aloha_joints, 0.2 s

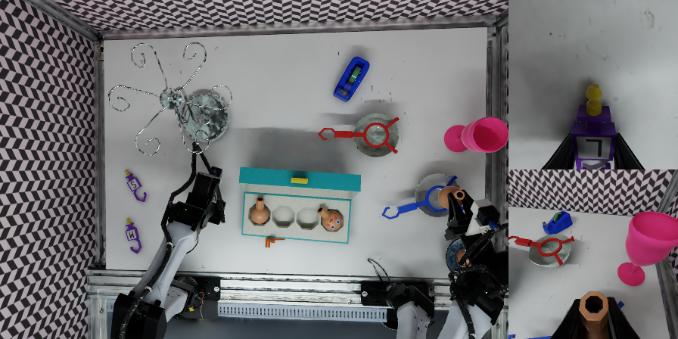R joints -43 58 32 -10 -49 -29, 291 -395 169, 89 20 -40, 21 -98 -1, 22. L joints -17 94 52 -47 -1 -1, 250 228 13, 0 1 -100, -29 -96 -1, 31. Camera 377 -4 1071, -2 10 -99, -1 -100 -10
[-0.303, 1.639, 0.903, -0.821, -0.015, -0.019, 0.33, -0.744, 1.018, 0.555, -0.178, -0.859, -0.512, 0.24]

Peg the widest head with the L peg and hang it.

[-0.302, 1.618, 0.931, -0.889, -0.014, 0.006, 0.00, -0.744, 1.018, 0.555, -0.178, -0.859, -0.512, 0.17]
